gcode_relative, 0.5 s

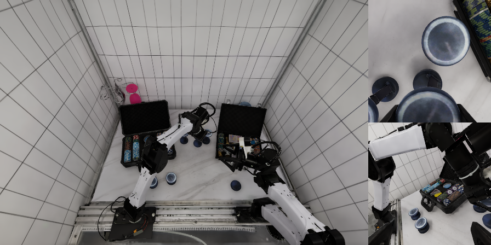R 217 -129 262, 36 93 0, 88 -34 -34, 92. L 406 -29 128, 25 -24 -94, -62 -78 3, 61. Camera -122 66 892, 64 -1 -77, -1 -100 0

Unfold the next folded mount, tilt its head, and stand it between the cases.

T1 G91 G1 X0.0 Y0.0 Z0.0 A0.0 B0.0 C0.0 S92.4
T2 G91 G1 X-0.2 Y0.1 Z-0.9 A0.5 B-0.3 C-0.1 S19.5
